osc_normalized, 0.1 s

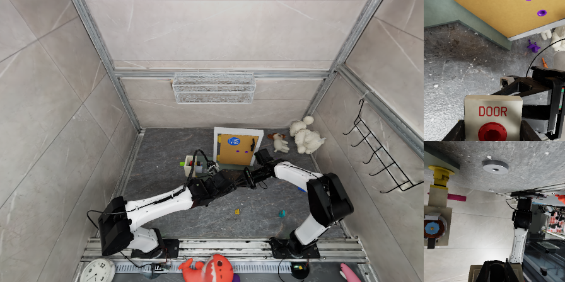R 245 -52 143, -22 90 -37, -94 -29 -15, 15. L 227 -15 186, 54 -45 -71, 14 -78 61, 49. Camera -120 63 901, 64 0 -77, 0 -100 0

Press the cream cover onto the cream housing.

[-0.009, 0.016, 0.022, 0.000, 0.000, 0.000, 1.00, 0.000, 0.000, 0.000, 0.000, 0.000, 0.000, 0.86]
